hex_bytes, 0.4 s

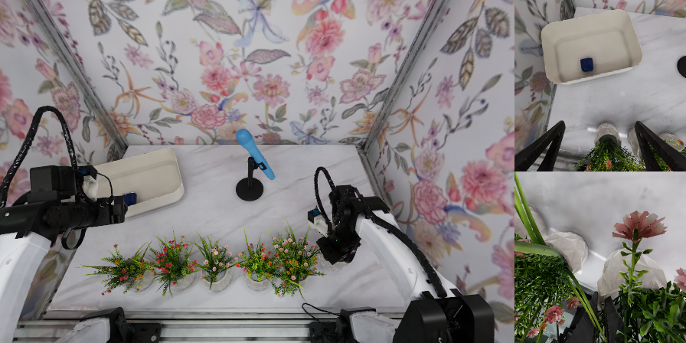R 207 680 246, -12 99 -5, 86 12 49, 9. L -410 558 324, -9 83 56, 99 0 16, 93. Camera 794, 0 77 64, 100 0 0

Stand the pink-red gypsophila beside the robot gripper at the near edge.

6BE7968F17FC8197FEFFF800800800800800800001
